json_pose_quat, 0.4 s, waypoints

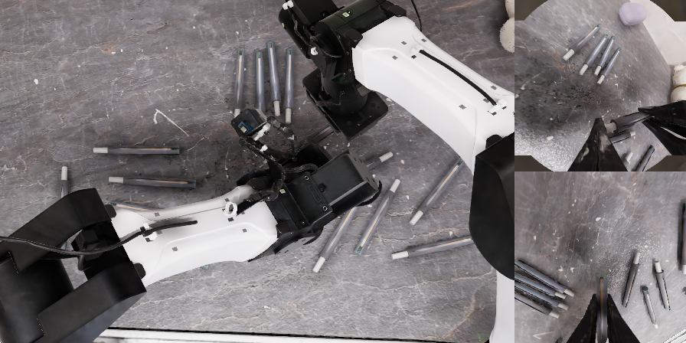R 355 -118 78, 9 -14 -99, -83 -56 1, 13. L 304 -51 60, 70 -7 -71, 42 -76 50, 0. Camera 6 13 838, 33 -1 -94, -2 -100 0
{"right": {"position": [0.355, -0.118, 0.078], "rotation": [0.040, 0.881, -0.465, 0.070], "gripper": 0.013}, "left": {"position": [0.304, -0.051, 0.060], "rotation": [0.164, 0.870, 0.309, 0.347], "gripper": 0.000}}

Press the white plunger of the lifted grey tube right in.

{"right": {"position": [0.353, -0.118, 0.077], "rotation": [0.039, 0.884, -0.462, 0.065], "gripper": 0.000}, "left": {"position": [0.296, -0.041, 0.063], "rotation": [0.177, 0.868, 0.311, 0.344]}}
